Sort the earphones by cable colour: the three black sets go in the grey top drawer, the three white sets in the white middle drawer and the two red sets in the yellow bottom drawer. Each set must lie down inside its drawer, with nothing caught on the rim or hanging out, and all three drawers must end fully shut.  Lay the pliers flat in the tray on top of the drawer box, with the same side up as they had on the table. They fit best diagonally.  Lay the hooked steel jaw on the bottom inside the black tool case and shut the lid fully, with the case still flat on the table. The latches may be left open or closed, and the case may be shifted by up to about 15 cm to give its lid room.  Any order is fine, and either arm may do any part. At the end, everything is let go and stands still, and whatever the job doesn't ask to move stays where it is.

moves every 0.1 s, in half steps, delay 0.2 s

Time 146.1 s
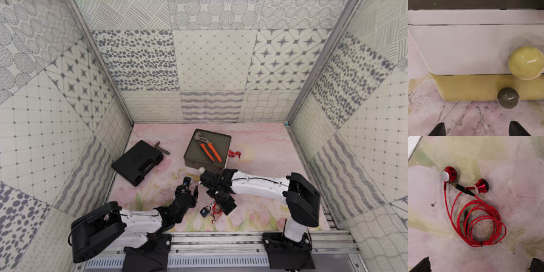C550 R520706314496600498437499577086 L487699334524543587596501473056

R500516500500486500500
R498532499501472498500
R498548499503460499500
R502558497502454497500
R504558498501466498500
R500556500503480499500
R500544500502490501500
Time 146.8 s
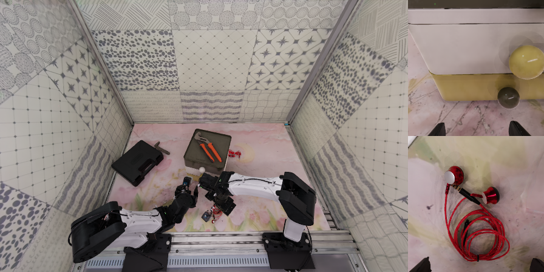C550 R519714313498600497423500564086 L487700333524543587596501473056

R502534501
R503522499
R506514499
R508510498
R509510496
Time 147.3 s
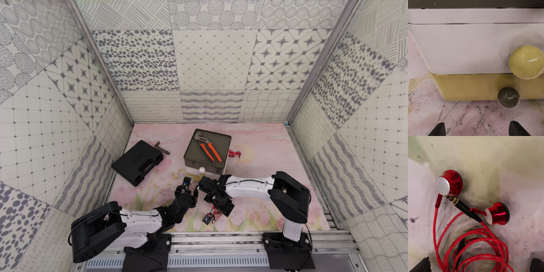C550 R518719313496600498420498560086 L487700333524543587596501473056

R510510495
R510510495
R509508496
R506504499
R503502499500500500460
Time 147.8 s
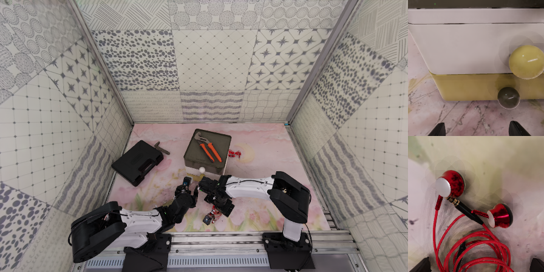C550 R519720313497600498420499560086 L487700333524543587596501473056

R503502499500500500460
R502500501500500500474
R502500501500500500486
R502500501500500500487
R503500499500500500487
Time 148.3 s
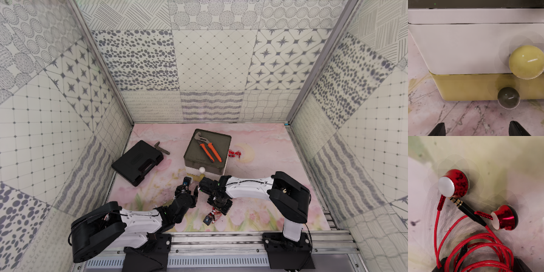C550 R519720313497600498420499560056 L487700333524543587596501473056

R503486499
R503472499
R503436499
R503400499
R499404502
R496426502
R504460498
R507478497
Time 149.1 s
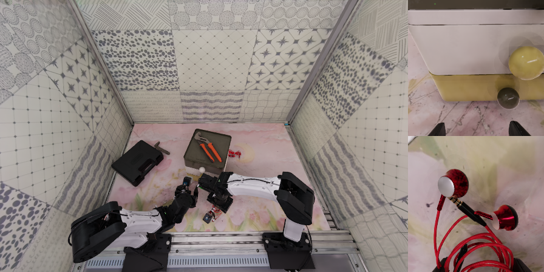C550 R518710313497600498420498560055 L487699334524543587596501473056

R500478500
R493480503
R491482504
R492486505
R496492502
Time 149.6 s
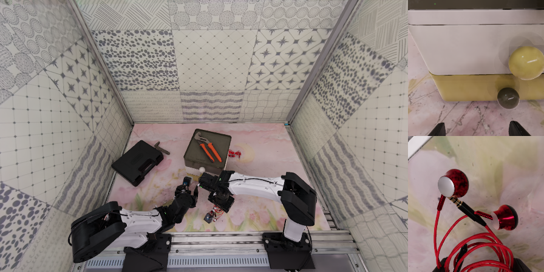C550 R520709313498600497420500560055 L487699334524543587596501473056

hold
hold
hold
R522484502503506502490 L515508498500498500495
R546466503507512504490 L531516496500498500495
R562458504507516504490 L541518495
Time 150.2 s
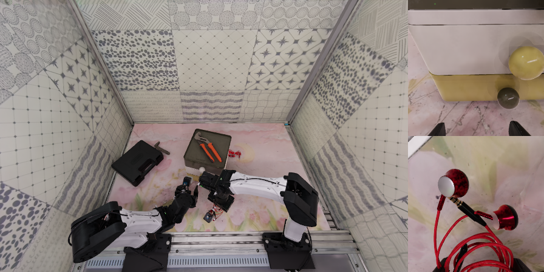C550 R519707313497600498420499560055 L487700334524543587596501473054

R556472502504516500490 L538496503504498493500
R551488502502516497490 L537482509509494486500
R548500499499514494490 L534480510509494486500
R549500498499514494490 L535488505506496490500
R540494500499512497490 L530488505504496490500
